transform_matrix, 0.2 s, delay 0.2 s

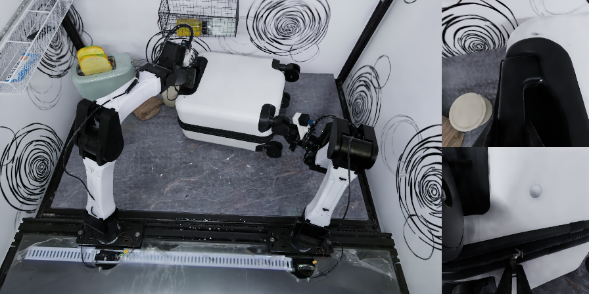R 385 -253 110, 54 84 -5, 84 -54 4, 6. L 542 94 196, 73 -18 -66, -24 -97 0, 30. Camera -176 -43 894, 51 0 -86, 3 -100 2
right matrix: -0.008 0.841 0.541 0.385 0.065 -0.540 0.839 -0.253 0.998 0.042 -0.050 0.110; gripper: 0.006
left matrix: 0.644 -0.243 0.726 0.542 -0.161 -0.970 -0.182 0.094 0.748 0.000 -0.664 0.196; gripper: 0.030

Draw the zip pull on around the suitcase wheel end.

right matrix: 0.090 0.839 0.536 0.441 0.044 -0.541 0.840 -0.265 0.995 -0.053 -0.085 0.098; gripper: 0.004
left matrix: 0.633 -0.253 0.732 0.544 -0.165 -0.968 -0.191 0.092 0.756 0.001 -0.654 0.195; gripper: 0.025
